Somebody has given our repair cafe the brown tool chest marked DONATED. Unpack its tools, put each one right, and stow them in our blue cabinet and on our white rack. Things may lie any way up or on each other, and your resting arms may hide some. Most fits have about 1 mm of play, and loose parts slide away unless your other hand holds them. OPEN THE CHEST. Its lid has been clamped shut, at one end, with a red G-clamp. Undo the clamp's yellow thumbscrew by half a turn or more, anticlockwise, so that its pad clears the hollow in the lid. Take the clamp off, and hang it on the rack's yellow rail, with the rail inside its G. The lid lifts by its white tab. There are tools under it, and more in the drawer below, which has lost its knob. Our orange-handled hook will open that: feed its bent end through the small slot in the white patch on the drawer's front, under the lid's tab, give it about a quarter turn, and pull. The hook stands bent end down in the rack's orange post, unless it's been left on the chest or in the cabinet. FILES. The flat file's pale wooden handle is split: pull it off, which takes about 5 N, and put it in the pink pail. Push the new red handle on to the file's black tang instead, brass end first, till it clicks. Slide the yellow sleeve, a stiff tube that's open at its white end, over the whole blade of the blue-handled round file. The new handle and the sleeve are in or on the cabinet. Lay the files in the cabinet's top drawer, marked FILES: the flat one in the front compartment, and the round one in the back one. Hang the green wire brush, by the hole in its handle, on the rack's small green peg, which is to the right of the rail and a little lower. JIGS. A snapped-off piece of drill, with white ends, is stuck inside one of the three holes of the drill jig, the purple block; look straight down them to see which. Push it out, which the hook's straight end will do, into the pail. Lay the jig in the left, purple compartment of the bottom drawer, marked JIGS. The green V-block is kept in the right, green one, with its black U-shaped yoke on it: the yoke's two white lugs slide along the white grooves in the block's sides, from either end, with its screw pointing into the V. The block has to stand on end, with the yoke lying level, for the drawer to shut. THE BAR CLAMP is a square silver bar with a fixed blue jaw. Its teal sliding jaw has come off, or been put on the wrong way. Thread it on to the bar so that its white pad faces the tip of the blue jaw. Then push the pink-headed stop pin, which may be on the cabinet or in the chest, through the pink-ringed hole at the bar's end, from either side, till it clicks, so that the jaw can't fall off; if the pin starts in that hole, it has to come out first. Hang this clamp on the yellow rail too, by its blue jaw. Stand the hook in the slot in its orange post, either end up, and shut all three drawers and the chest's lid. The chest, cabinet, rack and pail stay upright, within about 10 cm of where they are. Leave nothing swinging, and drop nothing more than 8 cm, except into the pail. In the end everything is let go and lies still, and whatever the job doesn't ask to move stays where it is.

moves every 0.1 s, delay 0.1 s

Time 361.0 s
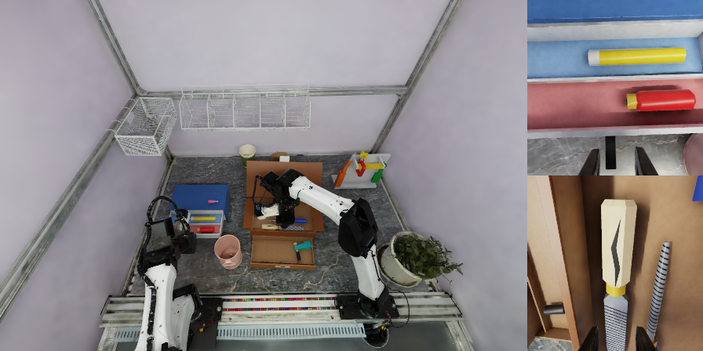C551 R518697348502599486505514599028 L427691333503580560600501494026

L495497497497497501500
L496501495496497501500
L497503495495497500500
L497503495496497500500
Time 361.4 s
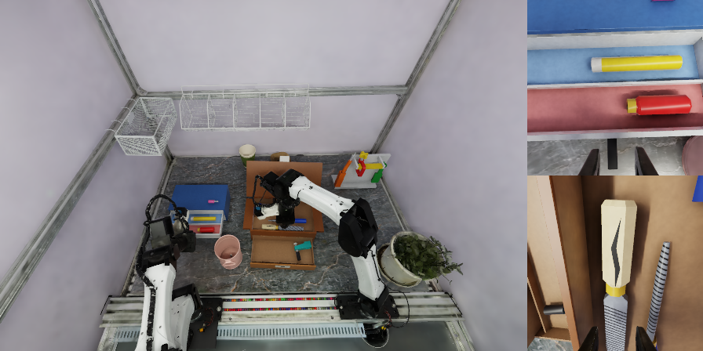C551 R518697348502599486505514599028 L427689334503579561600501494026

L496503495496497500500
L497503495496497500500
L497502496496498501500
L497501497497498501500
L497501498498498501500
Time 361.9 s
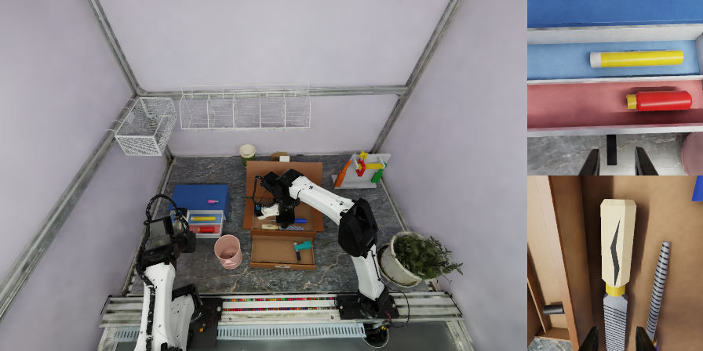C551 R518697348502599486505514599028 L427690333503581559600501495026

L497501498
L498501499
hold
hold
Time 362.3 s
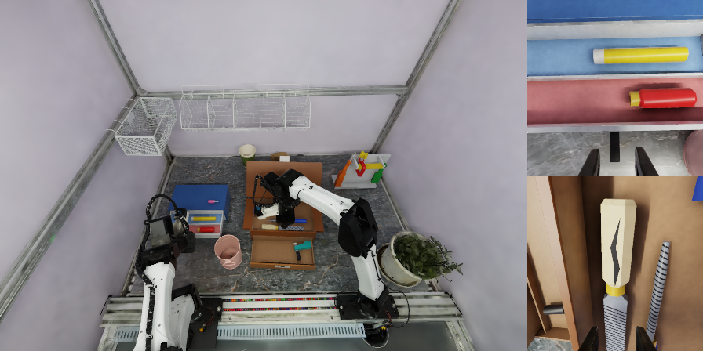C551 R518697348502599486505514599028 L426690333501581558600501496026

hold
R498506501
R497510501501500501500
R497511502
R498510501
R497507501
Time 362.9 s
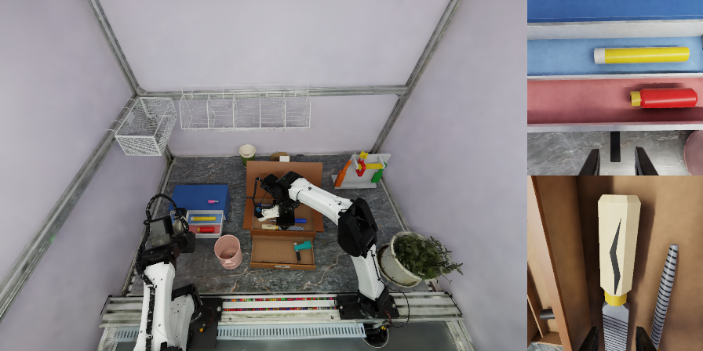C551 R518700348503599485505515599028 L426690333501581558600501496026

R498507500
R498506499
R498503499
R498501499501501502500
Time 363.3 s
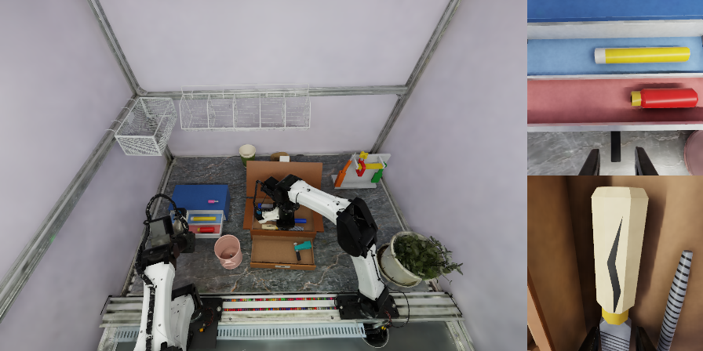C551 R519704347503599485505515599028 L426690333501581558600501496026

hold
R498499499
R498499499
R498499499
R498499499
R498499499
R498499499
R498499499
R498499499501500501473
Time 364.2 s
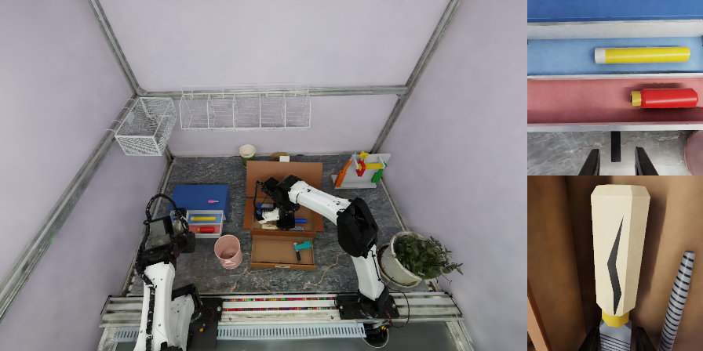C551 R519704347503599485505515599028 L426690333501581558600501496026

R498499499501500501473
R499499498500500501482
R499499499500500501482
R499499498500500501482
R499499498
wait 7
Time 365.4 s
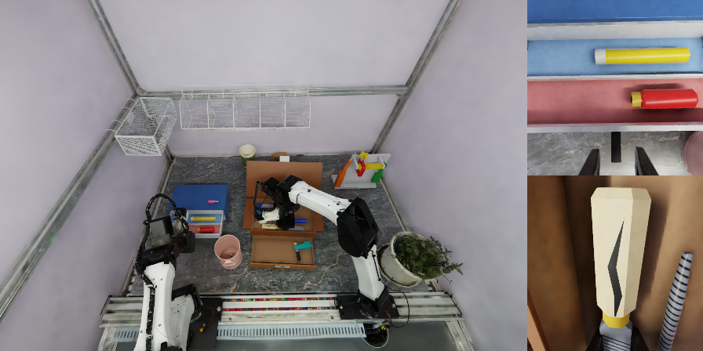C551 R519704347502599485505514599020 L426690333501581558600502496026

R501489495498501500490 L509495499502492498500
R503479491497501499490 L516490498503484495500
R500473491496501502490 L527485500507484493500
R495468493497502505490 L528481501509483491500
R490466496498503509490 L528481502510484490500
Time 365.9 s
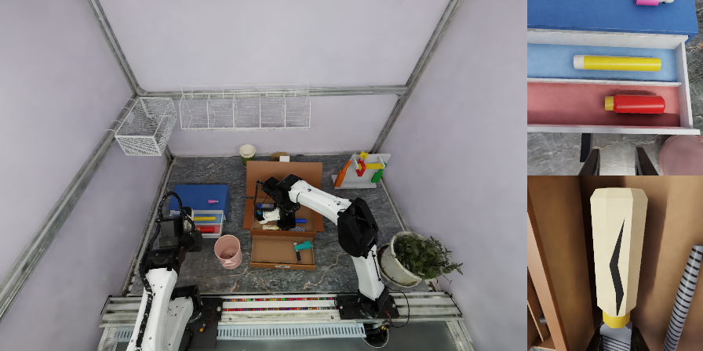C551 R519702346503598482506517598020 L434687333503578562600495500026

R491470496499503508490 L516485503508485493500
R490469496499503510490 L516484505509487492528
R489467497499504512490 L520479507512489490528
R487464498499505515490 L528476507514492488515
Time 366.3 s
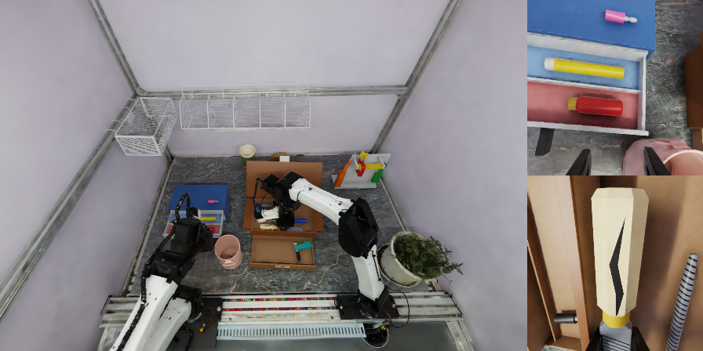C551 R516700344497598479506521598020 L445683333507573568599485506046

R485461496499505517490 L531475506514493485500
R483460495499505518490 L531476506513492483500
R484464495499504517490 L524479506512491485500
R484466494498504517490 L525480505511491483500
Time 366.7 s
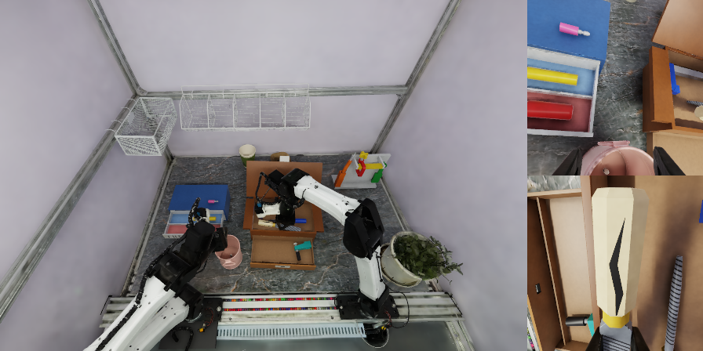C551 R514694344485596477508524597020 L458677333519563575595470502054

R484468492497504518490 L526482505510490482500
R485468489496504519490 L529483504508489479500
R485468487495504519490 L529483505507488478500
R485469489496503518490 L526483506507486476500
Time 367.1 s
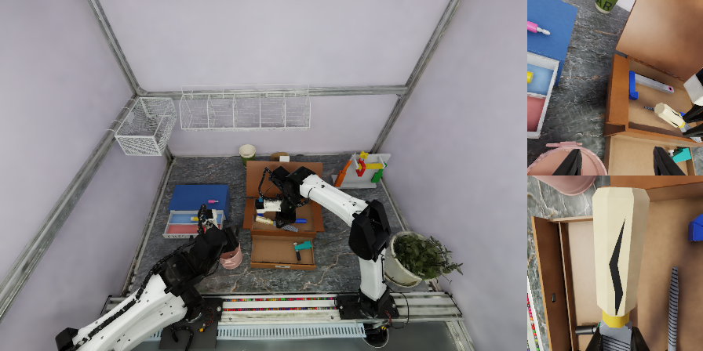C551 R511690343472593475509529595020 L469673332528553580588452501054

R485470493497503517490 L525482506507485475500
R487473495498502515490 L524482506506485475500
R490474496499502513490 L524482506505486475500
R493477498501502510490 L522483505504487477500
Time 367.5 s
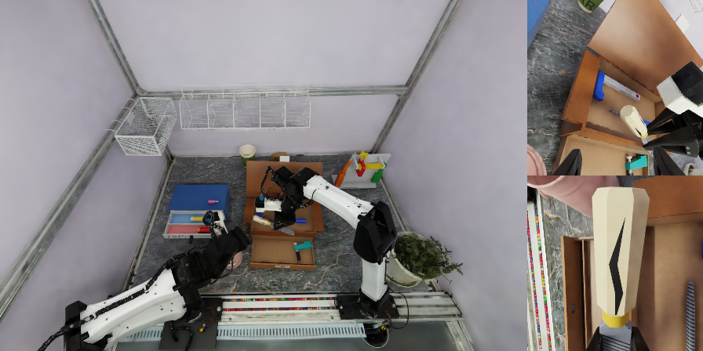C551 R508687340462587470507535593020 L480669332534544583574433505054

R495479499502501508490 L520484504504489479500
R496481500502501506490 L515485504503490483500
R497482501502501505490 L511488507503492487500
R497482501503501505490 L508491509503493491500
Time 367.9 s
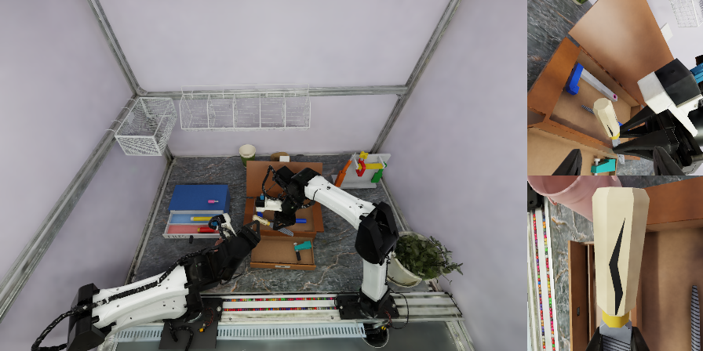C551 R507686339459586469507536593020 L488668333535538586561421510054

R497482501503501505490 L507492509503495494500
R497482501503501505490 L504491508503496496500
R497484501502501505490 L501494508503497498500
R498488501502500503490 L500496508502497499500
